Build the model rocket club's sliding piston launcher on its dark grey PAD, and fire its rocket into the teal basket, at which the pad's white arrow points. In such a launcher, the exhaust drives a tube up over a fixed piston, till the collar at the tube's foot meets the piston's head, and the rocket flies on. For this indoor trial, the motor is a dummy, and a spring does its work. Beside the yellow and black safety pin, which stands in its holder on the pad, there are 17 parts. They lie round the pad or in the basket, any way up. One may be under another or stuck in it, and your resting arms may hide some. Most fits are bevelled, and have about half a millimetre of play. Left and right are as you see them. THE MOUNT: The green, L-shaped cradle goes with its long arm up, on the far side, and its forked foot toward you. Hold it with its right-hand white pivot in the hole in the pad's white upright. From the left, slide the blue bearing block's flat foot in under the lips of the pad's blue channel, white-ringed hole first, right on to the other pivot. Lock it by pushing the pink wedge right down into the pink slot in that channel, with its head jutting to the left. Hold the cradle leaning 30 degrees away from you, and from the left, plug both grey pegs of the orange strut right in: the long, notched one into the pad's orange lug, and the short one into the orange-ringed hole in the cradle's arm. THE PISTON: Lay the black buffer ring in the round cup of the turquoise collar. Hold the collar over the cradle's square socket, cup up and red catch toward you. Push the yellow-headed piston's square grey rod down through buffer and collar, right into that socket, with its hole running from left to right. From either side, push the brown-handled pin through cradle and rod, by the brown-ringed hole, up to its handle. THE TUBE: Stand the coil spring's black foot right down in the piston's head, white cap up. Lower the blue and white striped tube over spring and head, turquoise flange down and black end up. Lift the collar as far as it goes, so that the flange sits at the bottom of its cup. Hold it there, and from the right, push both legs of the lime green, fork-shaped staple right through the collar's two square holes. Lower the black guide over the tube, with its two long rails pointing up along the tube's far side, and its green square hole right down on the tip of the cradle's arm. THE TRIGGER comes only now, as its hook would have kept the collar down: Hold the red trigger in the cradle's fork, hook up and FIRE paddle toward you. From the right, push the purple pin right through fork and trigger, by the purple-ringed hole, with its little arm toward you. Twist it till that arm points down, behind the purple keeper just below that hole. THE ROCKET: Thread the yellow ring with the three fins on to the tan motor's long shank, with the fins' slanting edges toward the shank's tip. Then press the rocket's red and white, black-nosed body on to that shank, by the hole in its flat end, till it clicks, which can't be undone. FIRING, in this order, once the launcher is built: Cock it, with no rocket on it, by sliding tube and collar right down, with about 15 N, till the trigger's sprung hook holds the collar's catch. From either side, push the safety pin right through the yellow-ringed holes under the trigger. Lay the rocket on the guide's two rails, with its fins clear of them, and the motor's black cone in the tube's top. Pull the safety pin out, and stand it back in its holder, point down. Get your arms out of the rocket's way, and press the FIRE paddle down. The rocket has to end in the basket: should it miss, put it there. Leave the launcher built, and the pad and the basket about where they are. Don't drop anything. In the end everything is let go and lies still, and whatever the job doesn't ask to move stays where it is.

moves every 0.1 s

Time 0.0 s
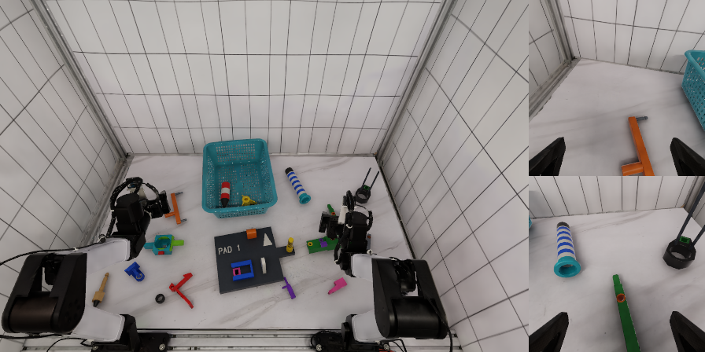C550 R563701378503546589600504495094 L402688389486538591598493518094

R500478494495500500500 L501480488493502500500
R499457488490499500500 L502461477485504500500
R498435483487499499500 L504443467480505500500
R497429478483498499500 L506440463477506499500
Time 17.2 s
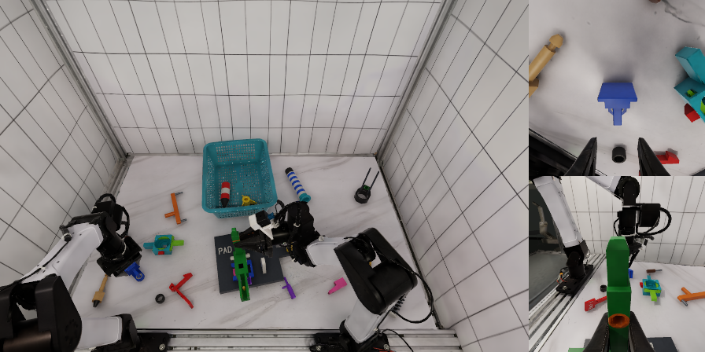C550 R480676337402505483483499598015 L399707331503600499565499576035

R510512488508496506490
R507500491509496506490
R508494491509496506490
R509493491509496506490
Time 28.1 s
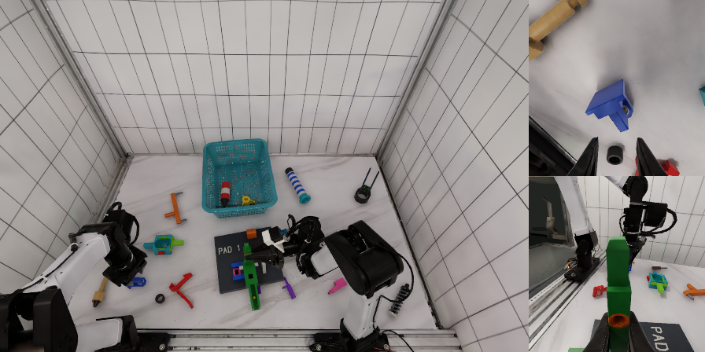C550 R487684332402501479479492598015 L402711325499600496551504586032

L498492503500531503500
L499492503500531503500
L499492504501530502500
L499492504500531502500
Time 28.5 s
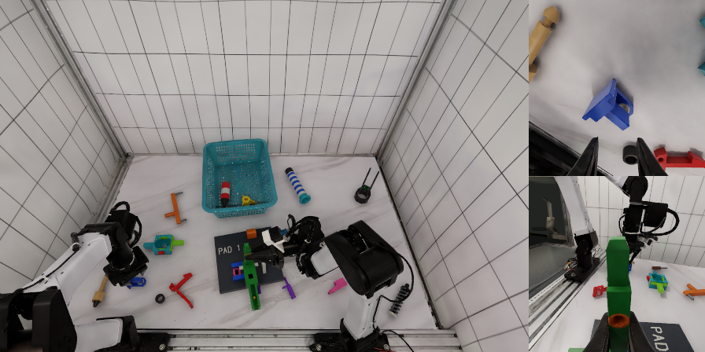C550 R487684332402501479479492598015 L402711325497600495572506569032

L499492504500531502500
L499492504500531502500
L499492504500531502500
L499492504500531502500
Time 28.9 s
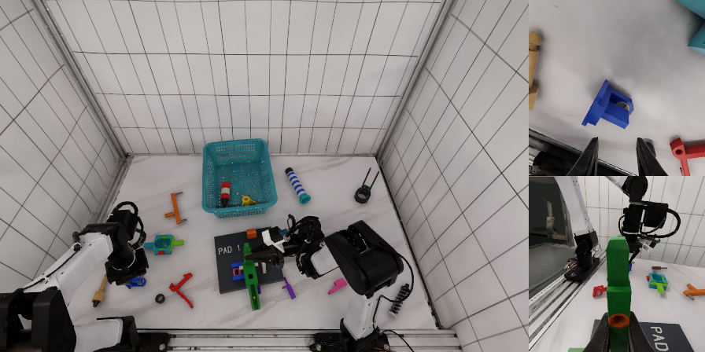C550 R487684332402501479479492598015 L402711325494600494588508546032

L499492505500531502500
L500492505500531502500
L500492505500530502500
L500492505500530502500
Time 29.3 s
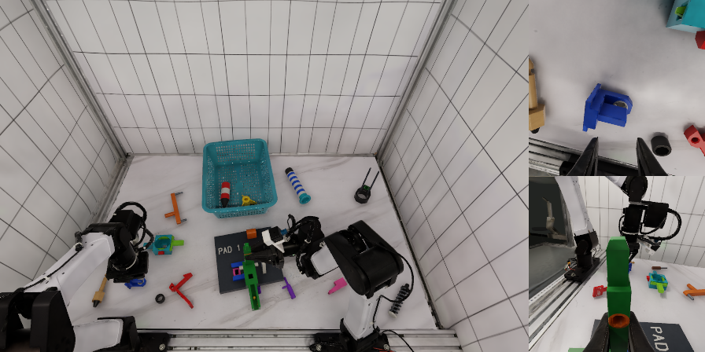C550 R487684332402501479479492598015 L403710325492599493597510523032

L499492505500530502500
L499492505500530502500
L500492505500531502500
L500492505499531502500
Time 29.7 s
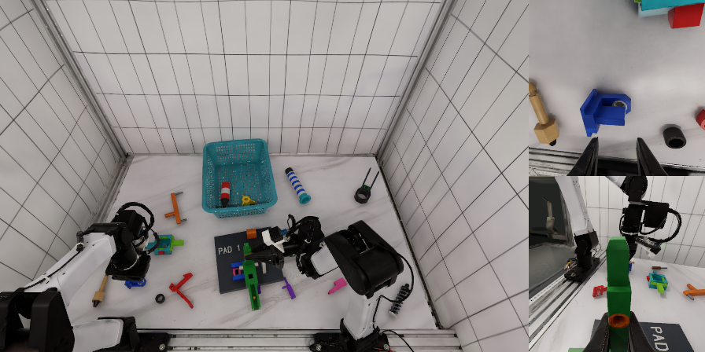C550 R487684332402501479479492598015 L403710325488599493599511493032

L501492504499531502500
L500492504499530502500
L501492504499530501500
L500492505498530501500
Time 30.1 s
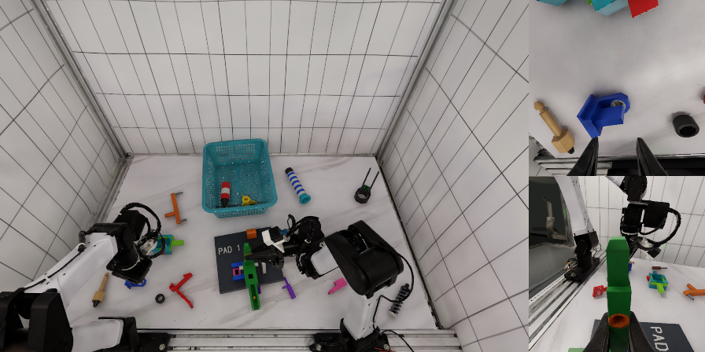C550 R487684332402501479479492598015 L403710325485599493594512469032

L501492504498531501500
L501492505498531501500
L501493505498531501500
L501493505498530501500
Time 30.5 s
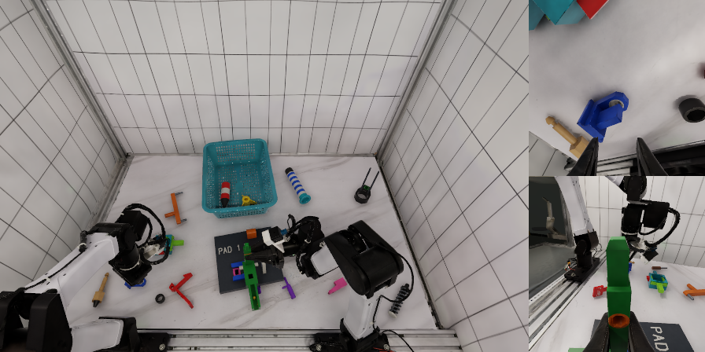C550 R487684332402501479479492598015 L403710325482598494580511441032

L502492505498530501500
L502492505498530501500
L502492505497530501500
L501492505497530501500
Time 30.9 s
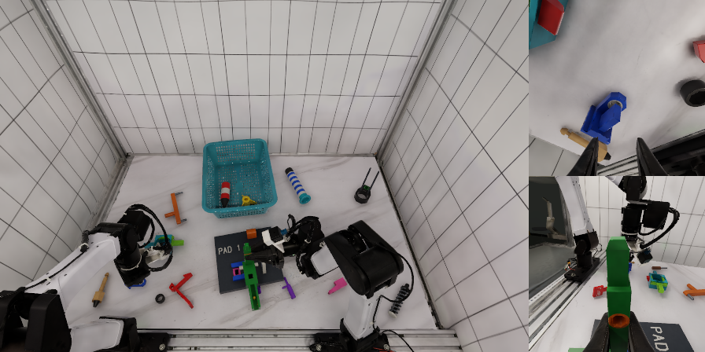C550 R487684332402501479479492598015 L403710325479598494561508421032

L501492505497530501500
L502492505497530501500
L502492505497530501500
L502492505496530501500
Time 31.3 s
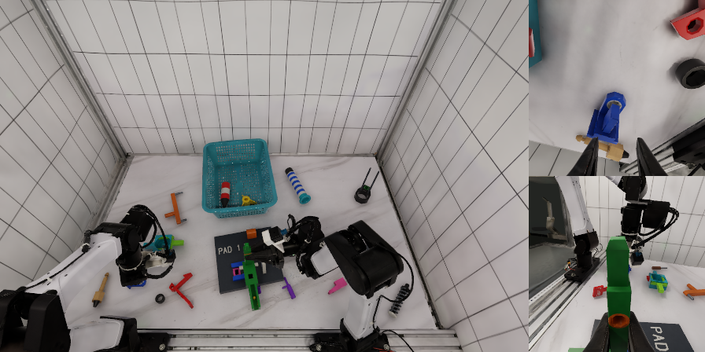C550 R487684332402501479479492598015 L404709325476597495538505408032

L502492505496530501500
L502493504498522500500
L502493504499515500500
L502493504500508499500
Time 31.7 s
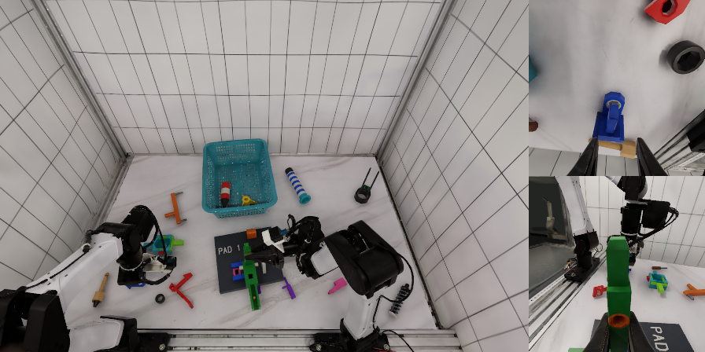C550 R487684332402501479479492598015 L403709325474597496520501402032

L502493504501505499500
L503493504501504499500
L503493504502503499500
L503494504502502499500
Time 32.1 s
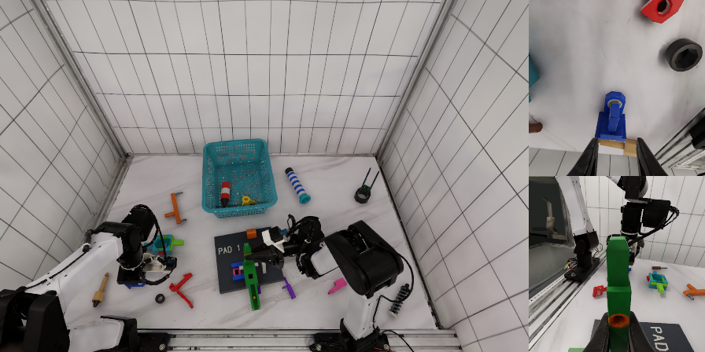C550 R487684332402501479479492598015 L404708325474597497516501401032

L502496502
L501498501
hold
hold
L500499501499508500500
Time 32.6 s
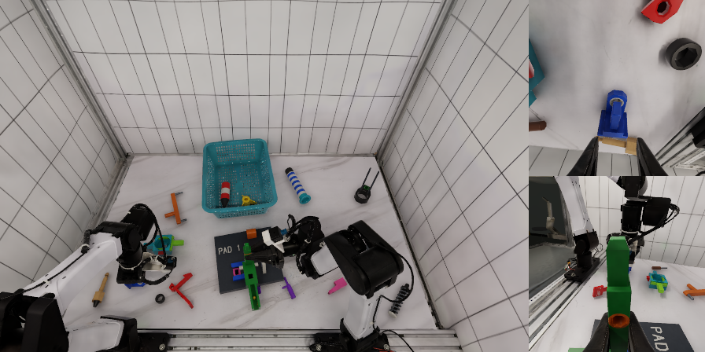C550 R487684332402501479479492598015 L404708326474597498515502401032

L501499501497515501500
L501499501497514501500
L500500501498509501500
L499500500499504501500
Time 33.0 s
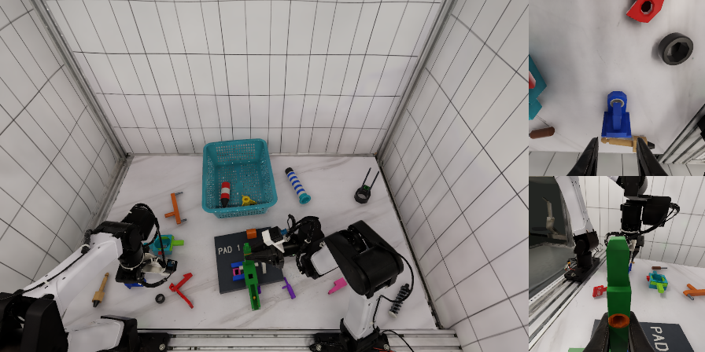C550 R487684332402501479479492598015 L404707326474597499504500400032

hold
hold
hold
L495510500499501502500
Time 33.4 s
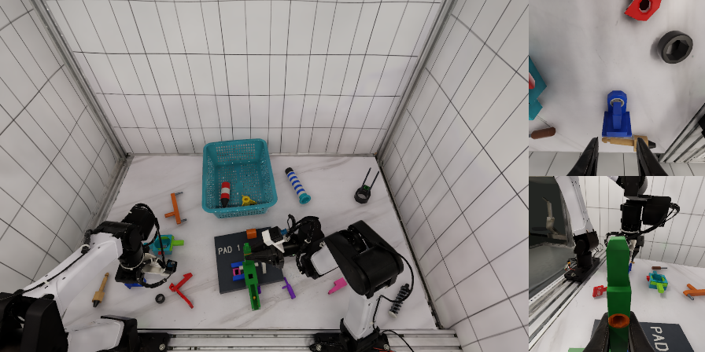C550 R487684332402501479479492598015 L404707326474596499502500400032

L492517501499502503500
L490522501499502503500
L491522499498501503500
L492520500
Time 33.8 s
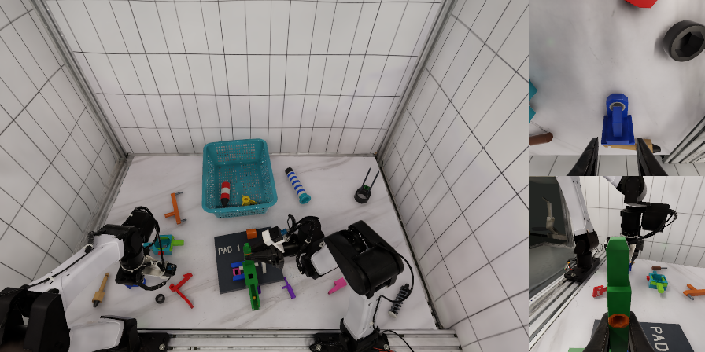C550 R487684332402501479479492598015 L403711326472596499500499400032

L494518501
L495518499
L495517498
L496515498
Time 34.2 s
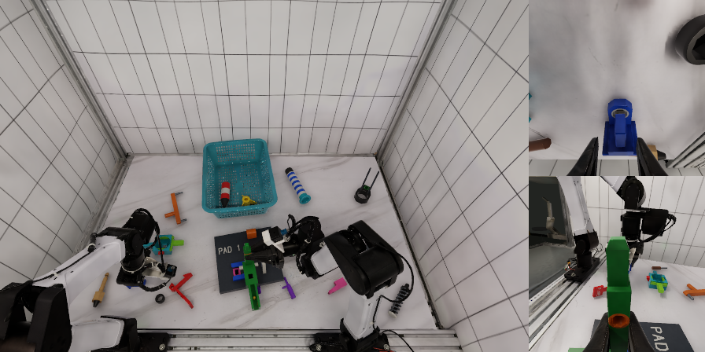C550 R487684332402501479479492598015 L401714327471596500499500400032

L495515498
L495516497
L496515497
L497512496
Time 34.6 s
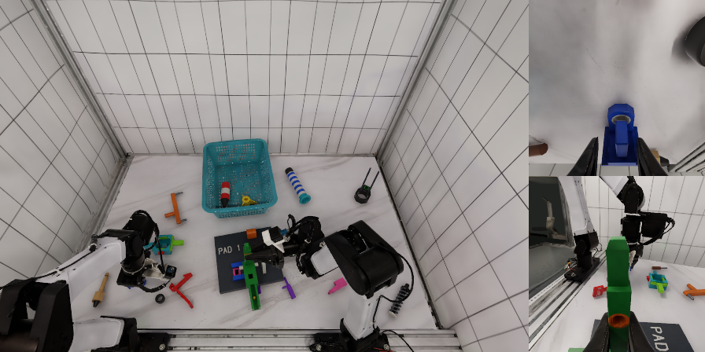C550 R487684332402501479479492598015 L401717327471596500499500400032

L498509497
L497508496
L497508495
L497508495
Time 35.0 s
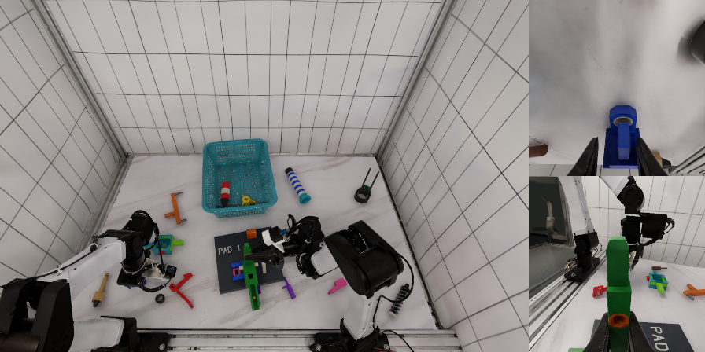C550 R487684332402501479479492598015 L400717327471596500499500400032

L498507495
L499504498
hold
hold
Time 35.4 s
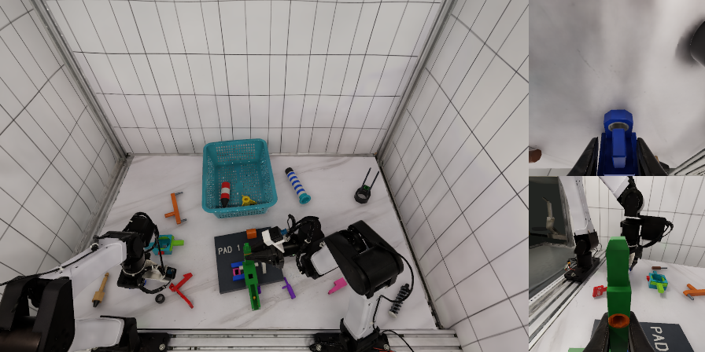C550 R487684332402501479479492598015 L400719326471596499500499400032

hold
L500500499500500500468
L500500499500500500468
L500500499500500500487
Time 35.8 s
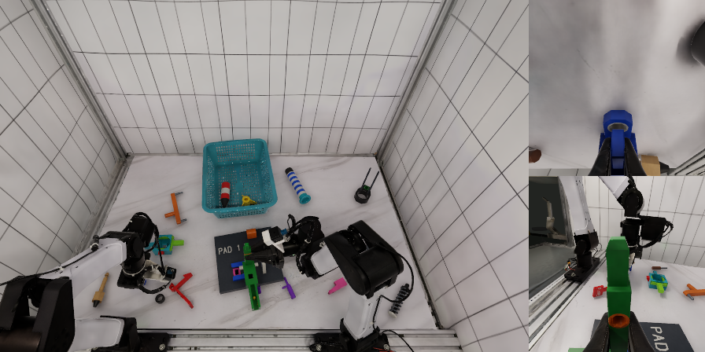C550 R487684332402501479479492598015 L400719326470596499500499400009

L500500499500500500492
L500500499500500500492
L500500499500500500492
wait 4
R500501501 L500485500
R501501502501500501490 L500470500
L500466501
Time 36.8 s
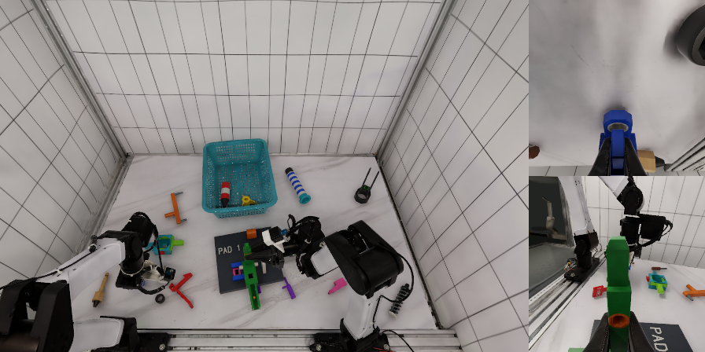C550 R487683332402501479479491597015 L400716326470596498500498400010

R501501502 L504458507503499497492
R501503502 L508457505503497495492
R501505502 L509462503502497494492
R500505502 L518475507506494489492
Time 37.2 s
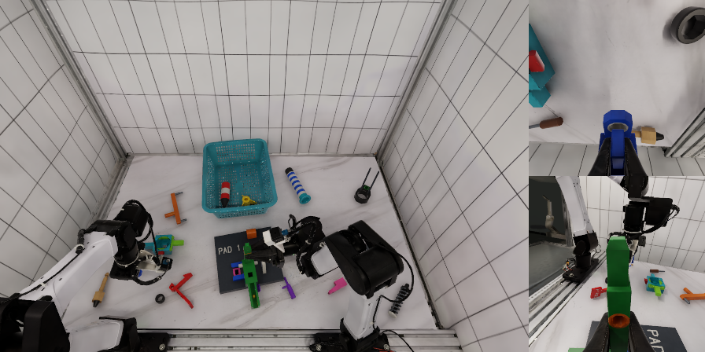C550 R487683332402500480480488597015 L401704328473596502501503400010

R500505502497500499490 L526488508508492484492
R500505502497500499490 L534497513510491479492
R500503501 L538500518513490476492
L541503522514490474492
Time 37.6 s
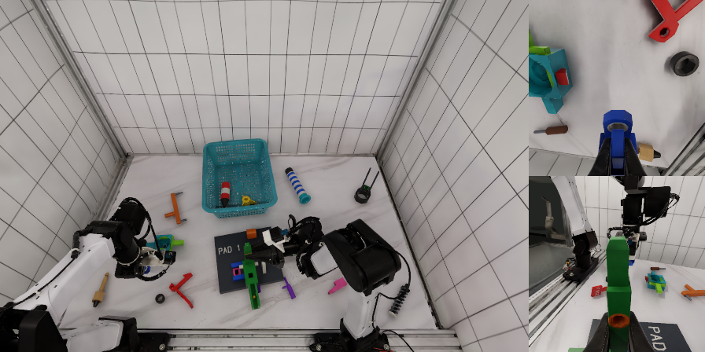C550 R487684332402501480480491598015 L407704330486599507509508401010

L543504523514491472492
L545501525514492471492
L547498527515492470492
L547495526515493470492
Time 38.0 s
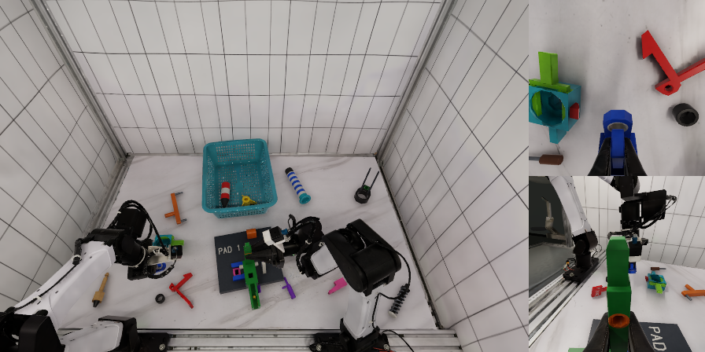C550 R487684332402501480480491598015 L417707333507599515520514403010

L548493526514494469492
L547489525514495468492
L547486524513496467492
L547482521513498467492
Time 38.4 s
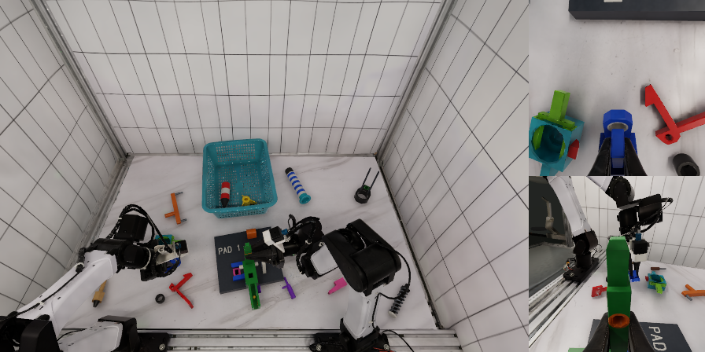C550 R487684332402501480480491598015 L429709337533591526532515406010

L547478519512500467492
L547475516512502466492
L547473514511503466492
L546471510510505466492
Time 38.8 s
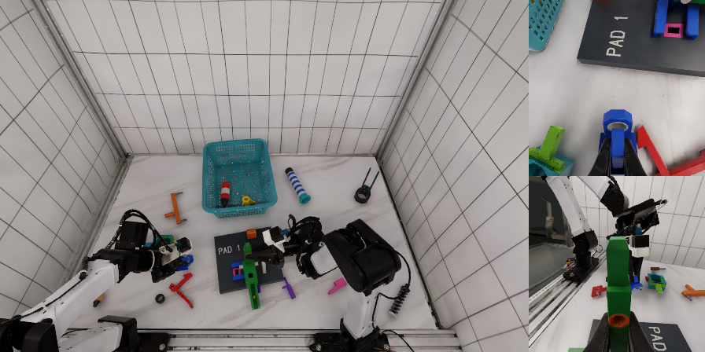C550 R487684332402501480480491598015 L439708338555578531537511408010

L545469508510507466492
L543467505510509466492
L541467501510510466492
L540469497509513467492
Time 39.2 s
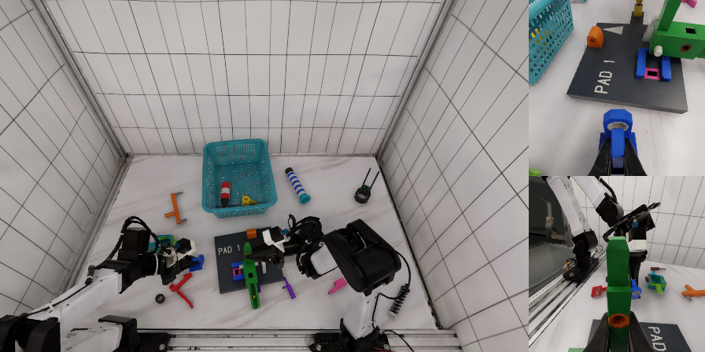C550 R487684332402501480480491598015 L449705337575559531535504407010

L540471493508515468492
L539482493507515472492
L536489494508513477492
L531491497509511481492
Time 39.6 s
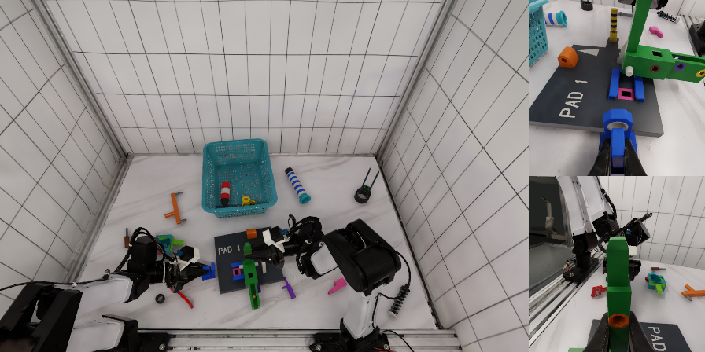C550 R487684333402501480480491598015 L459709331588543520526493404010

L524485503512508484492
L521481508514506487492
L520482509514505490492
L518486507512504492492
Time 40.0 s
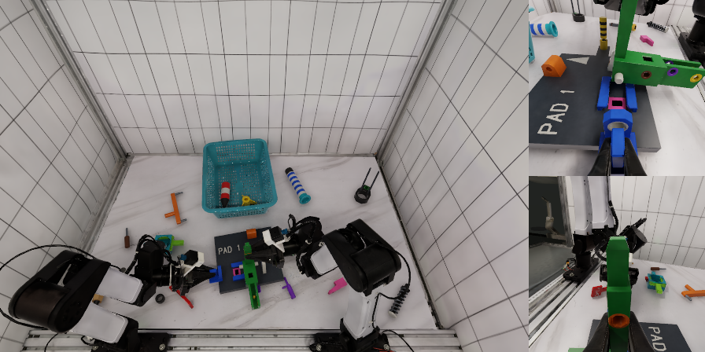C550 R487684333402501480480491598015 L463710330592535518521494402010

L514489506510502493492
L512490506509501494492
L511490507508501495492
L511492506507500496492
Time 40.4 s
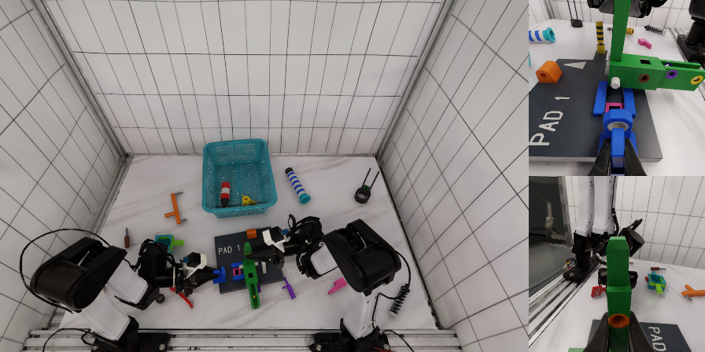C550 R487684333402501480480491598015 L466711330593532518520496402010

L510495505506500496492
L509494505505500497492
L506494505504500497492
L504494504503500498492
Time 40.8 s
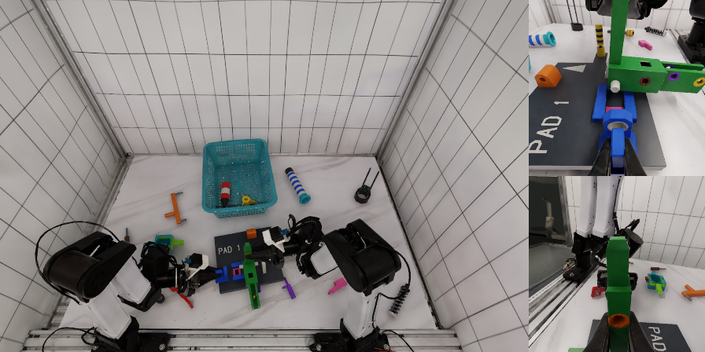C550 R487684333402501480480491598015 L467711330593531518520498402010

L504494504503500498492
L504494504503500498492
L504494504503501498492
L503494503503501498492
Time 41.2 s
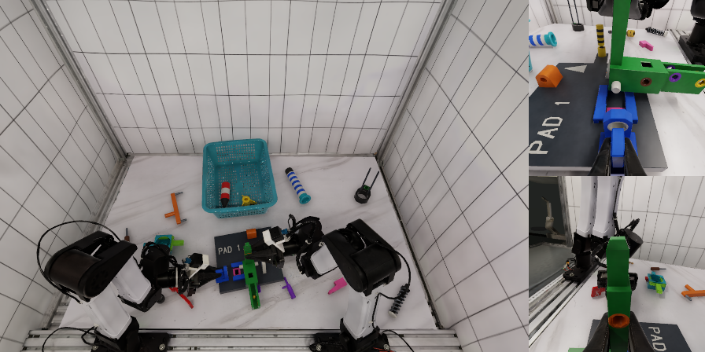C550 R487684333402501480480491598015 L468711330593531519520498402010

L503494503503501498492
L503495503503501498492
L502496502
L502497501
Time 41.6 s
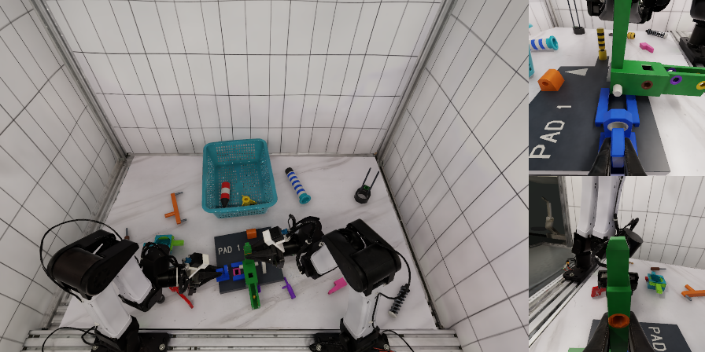C550 R487684333402501480480491598015 L468710331594529520520500402010

L501497501
hold
hold
hold
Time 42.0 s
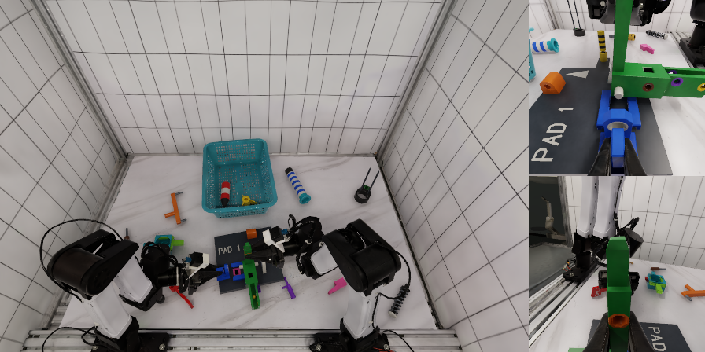C550 R487684333402501480480491598015 L468710331594529520520501402010

hold
hold
hold
hold
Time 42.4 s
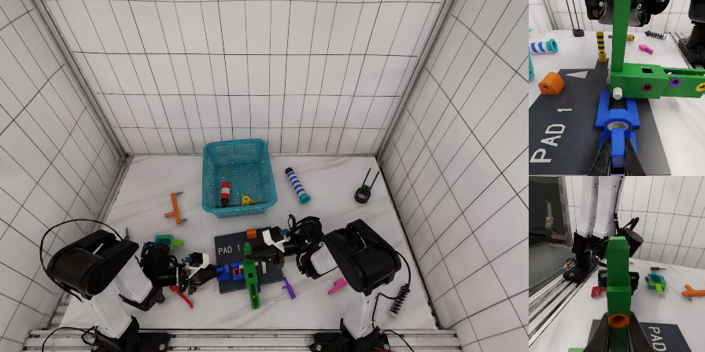C550 R487684332402501480480491598015 L468709331594528519519501402010

hold
R503500501
R505501501
R507501501
R508501501501500499490
R506501500
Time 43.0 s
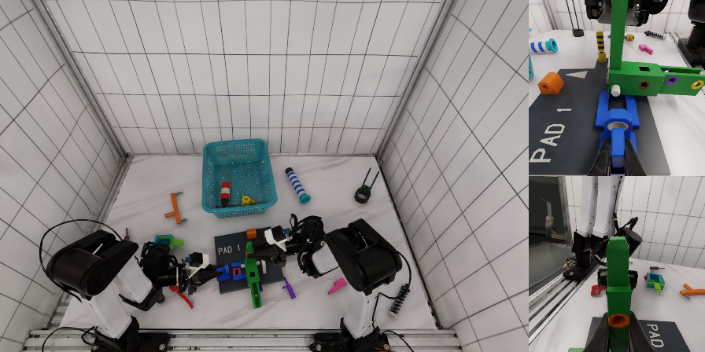C550 R489684333402501480480491598015 L468709331594528519519501402010

R504501499
R502498498
R502497498
R502496498
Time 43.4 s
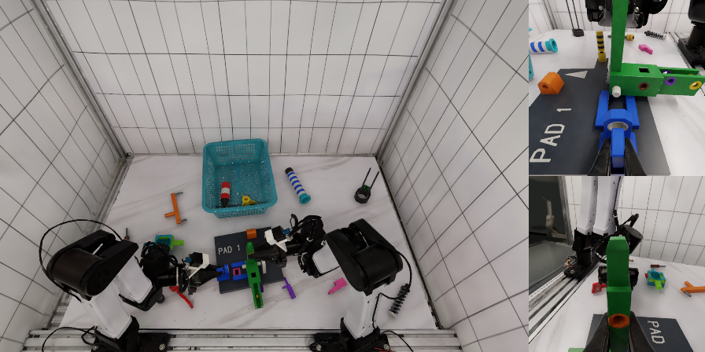C550 R489685333402502480480491598015 L468709331594529519519500402010

R502496498
R501498499
hold
R500502499
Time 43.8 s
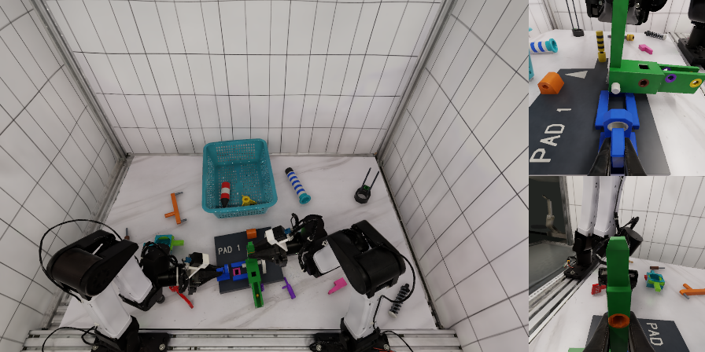C550 R489684333402501480479490597015 L468709331594529519519500402010

hold
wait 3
R500502499
hold
hold
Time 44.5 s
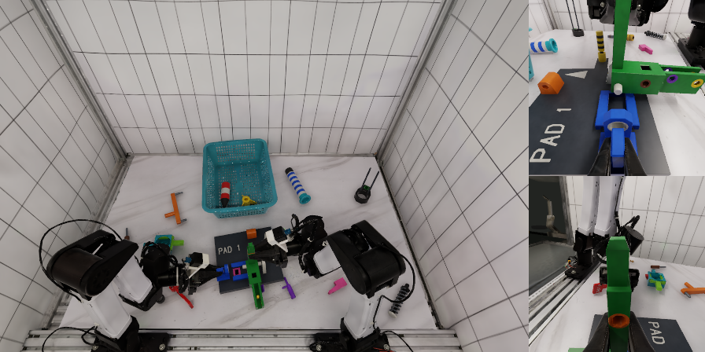C550 R489684333402502479479491597015 L468709331594529519519500402010

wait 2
R501500501
R502501501
R502501501
R502501501
hold
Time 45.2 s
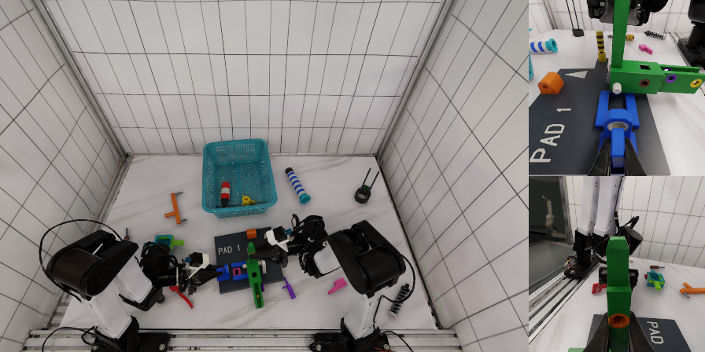C550 R490684333402502480480490597015 L468709331594529519519500402010

hold
hold
hold
hold
R501502500
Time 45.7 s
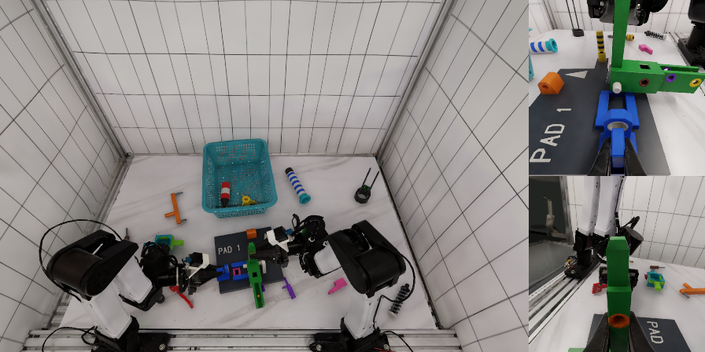C550 R490684333402501480480490597015 L468709331594529519519500402010

R502501501
R502501501
hold
hold
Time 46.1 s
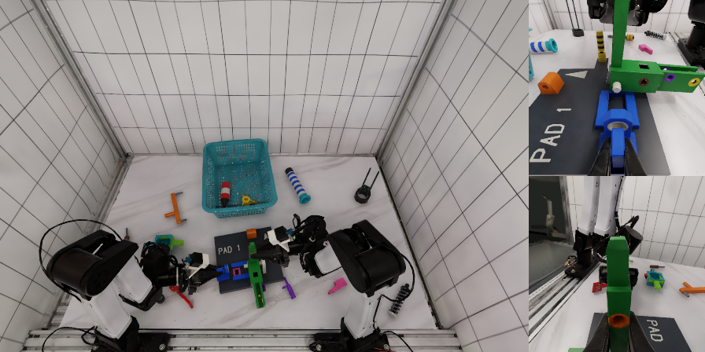C550 R490684333402501480480490597015 L468709331594529519519500402010

hold
R503500500
R506500501
R508500501
R509501502
R506501502
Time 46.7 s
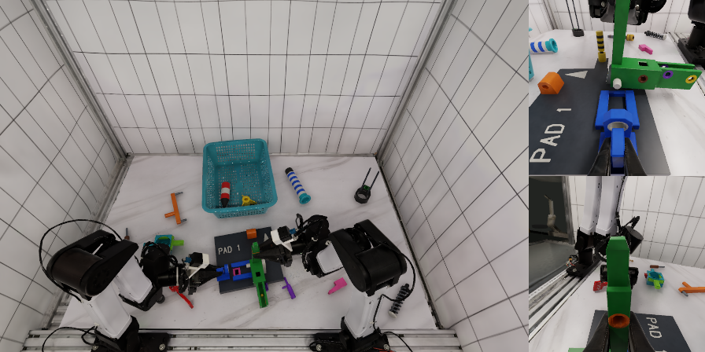C550 R493684333402501479479489597015 L468709331594529519519500402010

R503501501
hold
R502500501
R502500501
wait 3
L502502500
L504504500499500500492
L505505501
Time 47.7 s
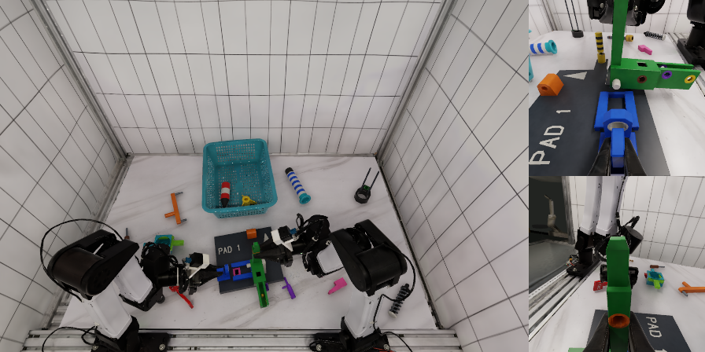C550 R493684333402501479479489597015 L469710330594528518519501402010

L506508502
L504505504
L503503506
L501500506
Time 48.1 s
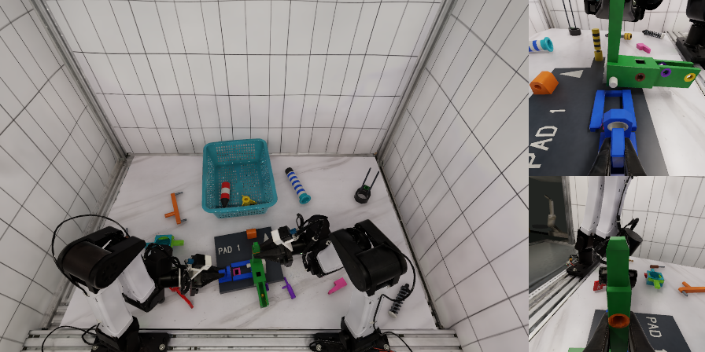C550 R493684333402501479479489597015 L470711330594529517518500402010

L501501505
L501502504
L501502504
L501503503
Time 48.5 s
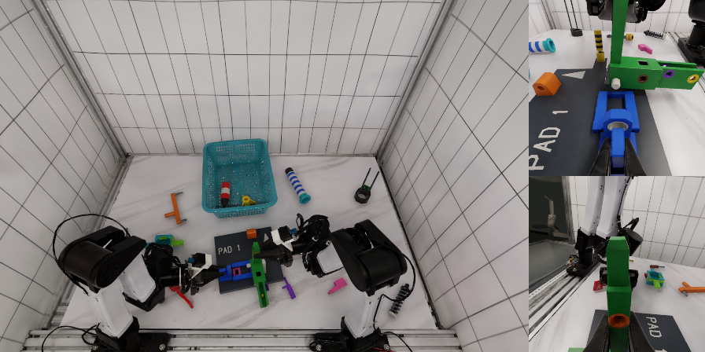C550 R493684333402501479479489597015 L470711331594528518519500402010

L500502501
hold
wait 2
L501500500
L502500501
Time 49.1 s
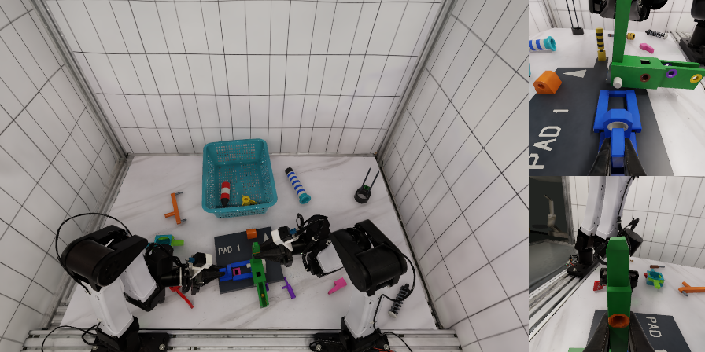C550 R493684333402501479479489597015 L470711331594529519520500402010

hold
hold
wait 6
L501501499
L502501500
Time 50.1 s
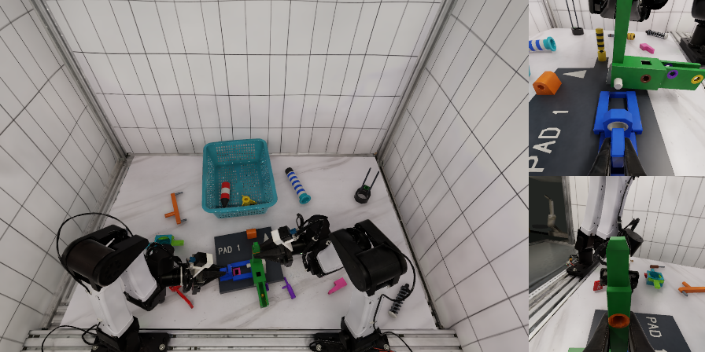C550 R493684333402501479479489597015 L471711332594529519520500402010

L502500500
hold
hold
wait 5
L503500501
